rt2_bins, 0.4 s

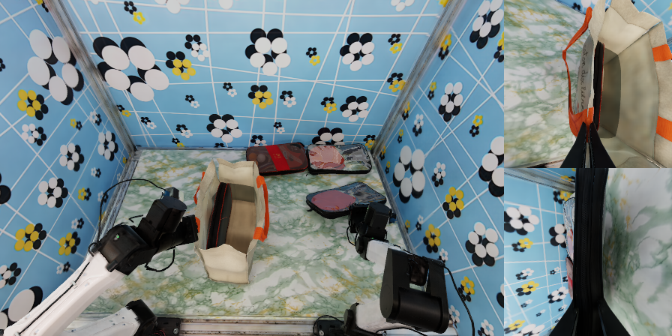R 386 -374 90, 87 -5 -50, -50 -7 -86, 18. L 228 158 242, 58 -28 -76, 4 -93 37, 3. Camera -101 -17 914, 63 1 -78, 2 -100 -1

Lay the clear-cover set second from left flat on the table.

0 143 115 101 128 119 99 255 128 128 128 128 128 128 255
